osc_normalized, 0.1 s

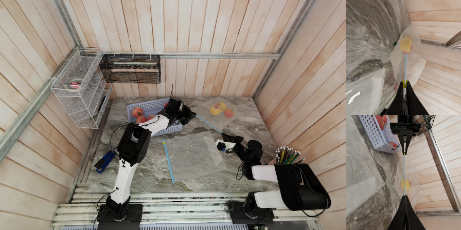R 342 -223 144, 88 45 -16, 33 -32 89, 1. L 485 -75 147, 38 -81 -45, 33 -33 88, 7. Camera -117 72 882, 63 -2 -77, -2 -100 1

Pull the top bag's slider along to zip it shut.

[0.000, 0.000, 0.000, 0.000, 0.000, 0.000, 1.00, 0.039, 0.038, 0.000, 0.000, 0.000, 0.000, 1.00]
